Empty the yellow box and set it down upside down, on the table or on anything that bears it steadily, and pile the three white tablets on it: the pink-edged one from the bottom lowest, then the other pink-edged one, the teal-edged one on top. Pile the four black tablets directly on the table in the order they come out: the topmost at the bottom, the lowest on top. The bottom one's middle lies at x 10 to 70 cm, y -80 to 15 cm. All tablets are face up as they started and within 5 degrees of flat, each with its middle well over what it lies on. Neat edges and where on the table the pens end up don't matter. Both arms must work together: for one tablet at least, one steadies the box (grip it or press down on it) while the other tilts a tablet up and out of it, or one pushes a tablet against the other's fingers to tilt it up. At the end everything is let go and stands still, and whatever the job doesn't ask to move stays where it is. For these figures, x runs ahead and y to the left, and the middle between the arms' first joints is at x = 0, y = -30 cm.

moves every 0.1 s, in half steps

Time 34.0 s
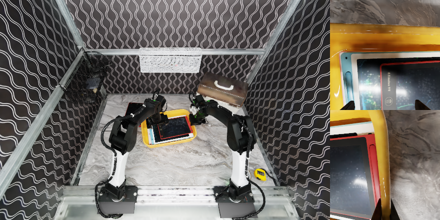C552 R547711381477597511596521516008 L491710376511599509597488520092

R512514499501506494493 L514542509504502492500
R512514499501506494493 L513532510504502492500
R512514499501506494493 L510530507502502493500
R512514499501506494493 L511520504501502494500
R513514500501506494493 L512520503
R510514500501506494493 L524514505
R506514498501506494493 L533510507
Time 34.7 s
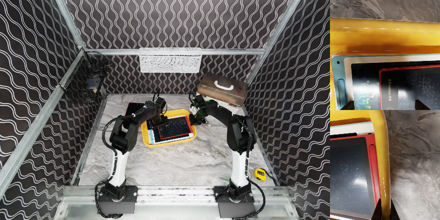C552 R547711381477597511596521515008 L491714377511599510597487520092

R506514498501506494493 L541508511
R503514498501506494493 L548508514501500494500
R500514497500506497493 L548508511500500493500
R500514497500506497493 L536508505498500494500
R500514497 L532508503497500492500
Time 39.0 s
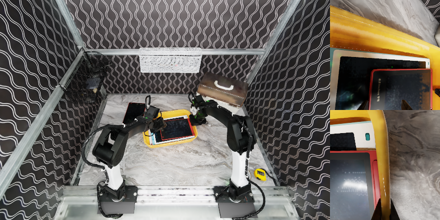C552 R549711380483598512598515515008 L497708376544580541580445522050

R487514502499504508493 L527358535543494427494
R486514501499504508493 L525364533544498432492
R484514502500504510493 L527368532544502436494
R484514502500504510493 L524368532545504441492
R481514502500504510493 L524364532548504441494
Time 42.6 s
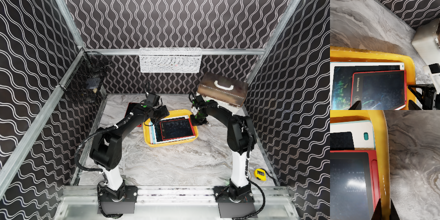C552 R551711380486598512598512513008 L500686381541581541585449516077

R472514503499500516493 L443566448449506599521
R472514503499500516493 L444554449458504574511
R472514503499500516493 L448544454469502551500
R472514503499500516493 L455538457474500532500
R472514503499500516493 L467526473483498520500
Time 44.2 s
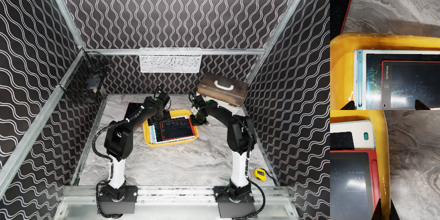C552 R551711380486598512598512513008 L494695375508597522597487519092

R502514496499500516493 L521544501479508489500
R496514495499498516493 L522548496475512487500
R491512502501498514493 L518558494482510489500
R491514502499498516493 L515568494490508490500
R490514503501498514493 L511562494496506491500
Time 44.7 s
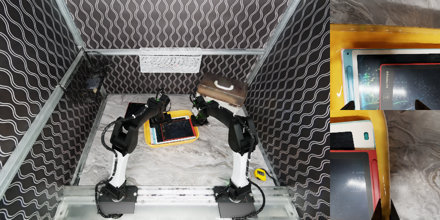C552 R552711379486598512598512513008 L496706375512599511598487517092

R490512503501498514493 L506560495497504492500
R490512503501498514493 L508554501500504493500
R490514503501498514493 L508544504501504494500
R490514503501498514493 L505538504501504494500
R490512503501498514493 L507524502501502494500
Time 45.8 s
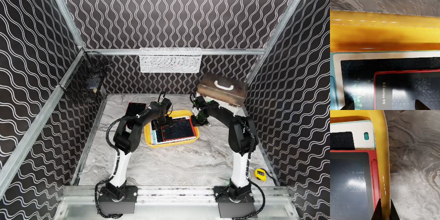C552 R552711379486598512598513513008 L499713376512599511598486516092

R478512501501498514493 L532510499
R478512501501498514493 L528510497496500495500
R478514501501498514493 L528508497496500495500
R478512501501498514493 L530508497496500495500
R478512501501498514493 L532508496496500495500
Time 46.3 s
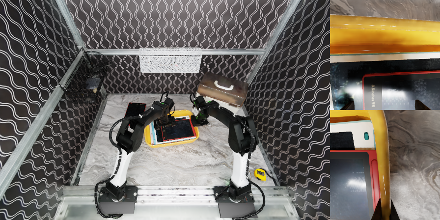C552 R552711379486598512598513513008 L503713378513598512598485516092

R478512501501498514493 L531508494495500496500
R478512501501498514493 L524508492495500496500
R480514503501498514493 L517508492495500496500
R480512503501498514493 L513508490495500496500
R478512501501498514493 L510508490495500496500
R478512501501498514493 L510508490495500496500
R478514501501498514493 L510508490495500496500
R480512503501498514493 L510508490495500496500
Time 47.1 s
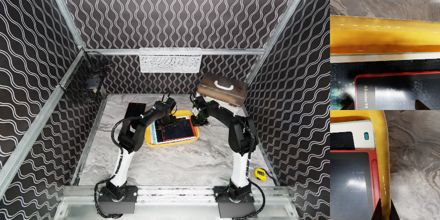C552 R552711379486598512598513513008 L505713378513598512598485516092

R480512503501498514493 L510508490495500496500
R478512501501498514493 L510508490495502496500
R478512501501498514493 L508508491495502496500
R478512501501498514493 L507508492
R478512501500498513493 L507508492
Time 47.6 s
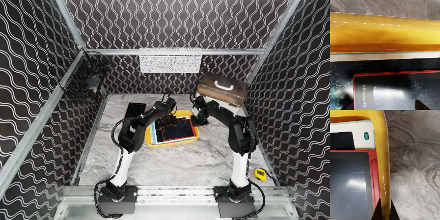C552 R552711379486598512598513513008 L506713378514598511597485516092

R478512501501498514493 L505508494
R480512503501498514493 L504508495
R480512503501498514493 L504508495
R480514503501498514493 L504508495
R478512501501498514493 L504508495
R478512501501498514493 L504508495
R478512501501498514493 L504508495
R480512503501498514493 L504508495
R480512503501498514493 L504508495
R478512501501498514493 L504508495
R478512501501498514493 L518484497509512488490
R478512501501498514493 L533458500521522479490
R478514501501498514493 L524444499535520473481
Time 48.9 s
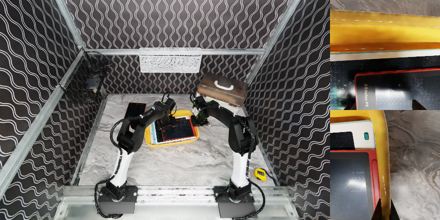C552 R552711379486598512598512513008 L505713377515598513598484513081

R478512501501498514493 L521430501549518468486
R478512504501498514493 L522426503547510467487
R478512504499500516493 L526420511544504469494
R478512504499500516493 L530414523543500467492
R478512504499500516493 L533406527545496466494
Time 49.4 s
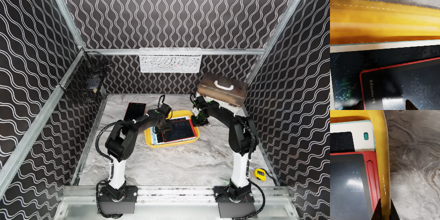C552 R553711379486598512598512513008 L502713372523594525596474508063

R475512504499500516493 L534398532540492457493
R475512504499500516493 L535390539539488448500
R475512504499500516493 L538380547538486441495
R476512505499500516493 L538372554539484435500
R476512505499500516493 L540364553541486429493
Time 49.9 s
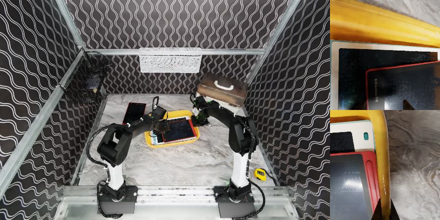C552 R553711379486598512598512513008 L501710372535587534589458516055

R475512504499500516493 L541358547542490423494
R475512504499500516493 L540356540542492420491
R475512504499500516493 L539354535542494420494
R476512505499500516493 L539358531543500425492
R476512505499500516493 L538364527541506429494
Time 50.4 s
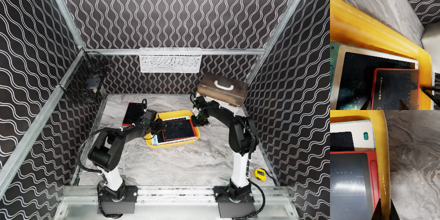C552 R553711379486598512598512514008 L499706374554570546570432523043

R476512505499502516493 L537366525542508433492
R475512507499502516493 L534364522543508435494
R474512505499502516493 L541368521544508436493
R475512507499502516493 L549370521546510438495
R475512507499502516493 L547384519544510449481
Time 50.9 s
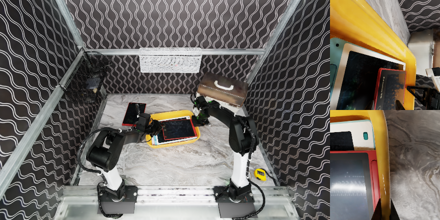C552 R554711379487599512598511513008 L499706375566555552550417524029

R472512506500502517493 L543402517539512463482
R466512505500500517493 L542412516537514469474
R461512505502500519493 L541416514535514476483
R456512505502498519493 L542412513535514476500
R452512506503496520493 L539416508531514481500
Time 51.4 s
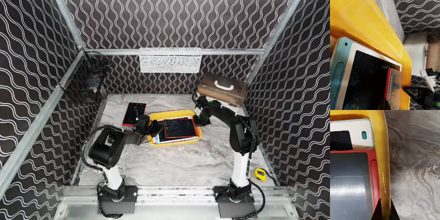C552 R557711379489599511599510511008 L500706376569549554544413522000

R451512505503496520493 L536418508531514481500
R451512505503496520493 L536420508530514483500
R451512505503496520493 L536420508530514483500
R451512505503496520493 L536420508530514483500
R451512505503496520493 L536420508530514483500
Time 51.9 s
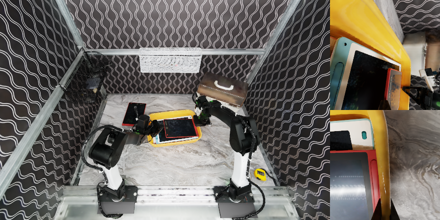C552 R557711379489599511599510511008 L500706376569548554544413521000

R451512505503496520493 L535420506528514484500
R449512506503496520493 L535420506528514484500
R449512506503496520493 L535420506528514484500
R449512506503496520493 L535420506528514484500
R451512505503496520493 L535420506528514484500
R451512505503496520493 L535420506528514484500
R449512506503496520493 L535420506528514484500
R449512506503496520493 L535420506528514484500
R449512506503496520493 L500500500500500500500
R449512506503496520493
R449512506503496520493
R449512506503496520493
R449512506503496520493 L503504498506508511514
R449512506503496520493 L502512496513516523506
R449512506503496520493 L500520493514522532500
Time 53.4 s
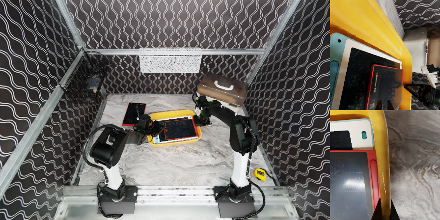C552 R557711379489599511599510511008 L502708374571551549549414518005

R449512506503496520493 L489522496515518536500
R449512506503496520493 L480506510513512540509
R449512506503496520493 L481492522509508546509
R449512506503496520493 L480494523503504548517
R449512506503496520493 L477498520499502546513
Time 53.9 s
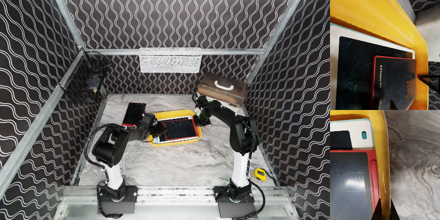C552 R557711379489599511599510511008 L505711372567564538565425512019

R449512506503496520493 L472504513497502545518
R449512506503496520493 L467512510495502546512
R449512506503496520493 L459514506490502553519
R449512506503496520493 L448518501486502558514
R451512505503496520493 L442518499483502563520
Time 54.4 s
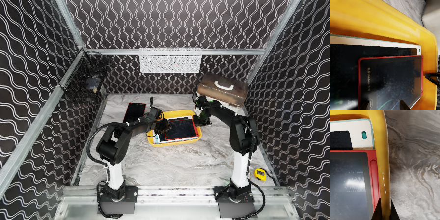C552 R557711379489599511599510511008 L508710373558577527578438510049

R449512506503496520493 L434520495481502564514
R449512506503496520493 L430514493479500569520
R449512506503496520493 L420510490478500570513
R449512506503496520493 L419502489478500570520
R449512506503496520493 L422496486476502568514
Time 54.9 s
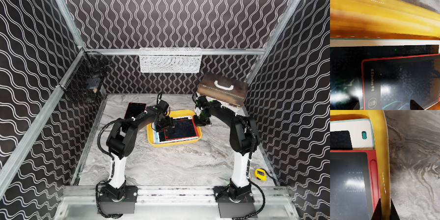C552 R557711379489599511599510511008 L506711373536593512592463513081

R449512506503496520493 L442468503487502555516
R449512506503496520493 L460440520499502541509
R449512506503496520493 L464440519506502528505
R449512506503496520493 L461450515509500521500
R449512506503496520493 L456468508509500518500
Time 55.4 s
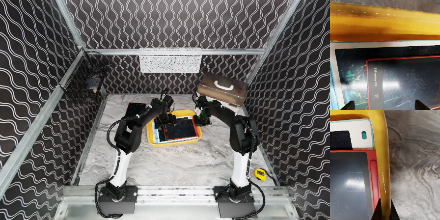C552 R557711379489599511599510511008 L505707374522597504597478514092

R449512506503496520493 L460474510510500517500
R449512506503496520493 L464472519514500515500
R449512506503496520493 L467472523514500512500
R449512506503496520493 L473472521514500509500
R449512506503496520493 L482474519513500508500
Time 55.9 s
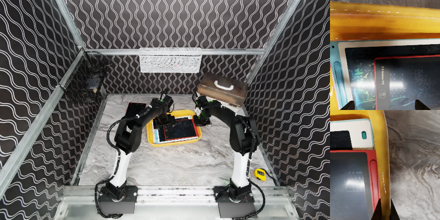C552 R557711379489599511599510511008 L502707373516599505598483512092

R449512506503496520493 L486474515511498504500
R449512506503496520493 L491474512508498501500
R451512505503496520493 L496478508506498498500
R449512506503496520493 L498484504
R449512506503496520493 L501492502
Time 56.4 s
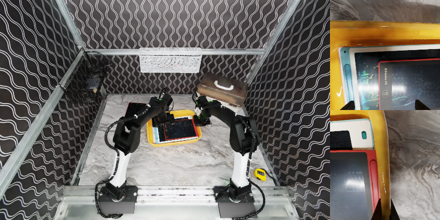C552 R557711379489599511599510511008 L501704375515599509598484512092

R449512506503496520493
R449512506503496520493 L504504499
R449512506503496520493 L503504498
R451512505503496520493 L502504499
R449512506503496520493 L503504498
R449512506503496520493 L503504498
R449512506503496520493 L502504499
R449512506503496520493 L502504499
R449512506503496520493 L502504499
R449512506503496520493
R449518506507494530493 L506530498
R448524507511492542493 L512556496
R448524507510492540493 L514572495
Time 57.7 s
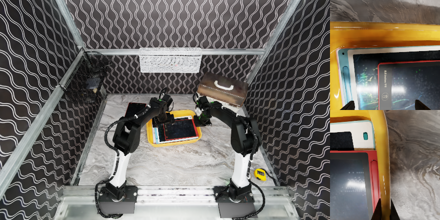C552 R556711379486598514599513511008 L501706375515598510598484512092

R448522507507490535493 L515578496
R449522506503490530493 L516568501
R449522506502490529493 L517564500
R449522506502490529493 L518552497494498502500
R449522506503490528493 L519542496494496502500
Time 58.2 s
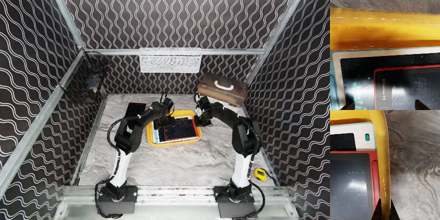C552 R556711379484597515598515511008 L503713376516598511598483512092

R449522506503490528493 L525528496494496502500
R449522506502490529493 L534520499494498502500
R451522505502490526493 L539518498495498504500
R451522505502490526493 L534520495494498505500
R449522506502490526493 L523524490492498506500
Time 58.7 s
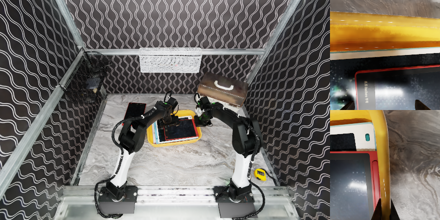C552 R556711379483597515598515511008 L510712377517598512598481511092

R448522504502490526493 L518526491491496504500
R445522504502490526493 L514528492492496506500
R445522504502490526493 L516528491492498506500
R442522503502490526493 L518528491492498506500
R440520503502490526493 L518528491492498506500
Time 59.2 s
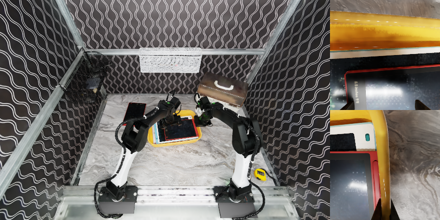C552 R556711379483597515598515511008 L513712378517598511598481512092

R440520503502490526493 L511528492494498505500
R440520503502490526493 L503528490494498505500
R440520503502490526493 L498528491494498505500
R440520503502490526493 L498528491492498506500
R440520503502490526493 L498528491494498505500
R440522503502490526493 L498528491494498505500
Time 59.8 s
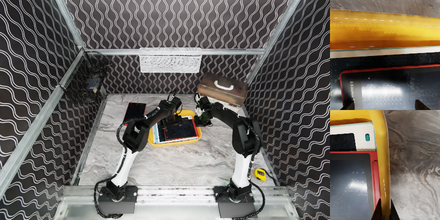C552 R556711379483597515598515511008 L514712378517598511598482512092

R440520503502490526493 L498528491494498505500
R440520503502490526493 L498526491494498505500
R440522503502490526493 L498526491494498505500
R440522503502490526493 L498526491495500504500
R440520503502490526493 L498524491495500504500
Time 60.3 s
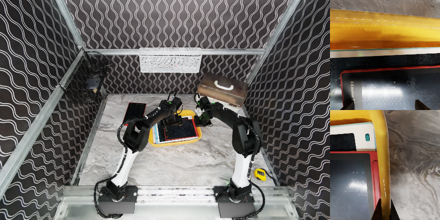C552 R556711379483597515598515511008 L514712378516598511598483513092

R440520503502490526493 L497524492495500504500
R440522503502490526493 L497524492494500502500
R440522503502490526493 L497524492494500502500
R440520503502490526493 L497522492494500502500
R440520503502490526493 L497524492494500502500
R440522503502490526493 L497522492494500502500
R440520503502490526493 L497522492494500502500
R440522503502490526493 L497524492494500502500
R500500500500500500493 L500500500500500500500
hold
R496502501
R494502499
R494502499 L496480498
R494502499 L490460497499500496500
R494502499 L475456494
R494502499 L462452493
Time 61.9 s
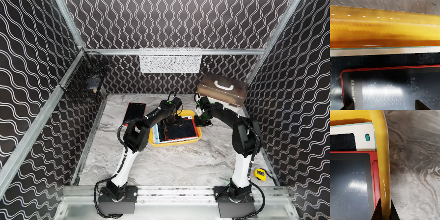C552 R556711379483597515598515511008 L514712377515598510598483513092

R494502499 L456450491
R494502499 L453448491
R494502499 L463446498508502497500
R494502499 L473446501509504496500
R494502499 L478440504512506493500
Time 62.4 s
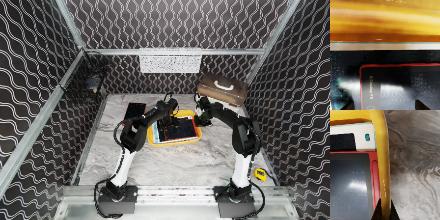C552 R556711379484597515598515511008 L507713374514599505598486515092

R494502499 L478436507514504492500
R494502499 L477438513514504492500
R494502499 L478438514516504491500
R494502499 L484440515516504491500
R494502499 L490438513516504491500
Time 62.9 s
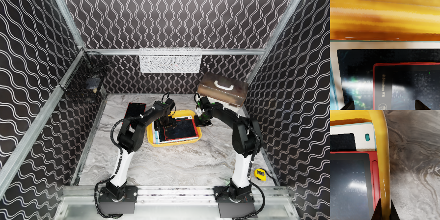C552 R556711379484597515598515511008 L503713373513599505598487516092

R494502499 L496438515516504491500
R494502499 L499438516516504491500
R494502499 L498438514516504491500
R494502499 L498438514516504491500
R496502501 L500444513514504492500
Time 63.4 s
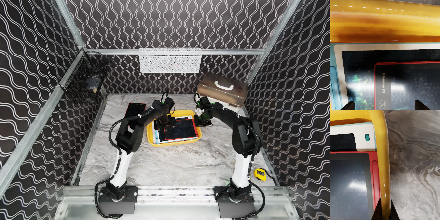C552 R556711379484597515598515511008 L503710374515599507598484514092

R494502499 L500456510512502493500
R494502499 L501478504508502497500
R494502499
R494502499 L500506500
R494502499 L500506500
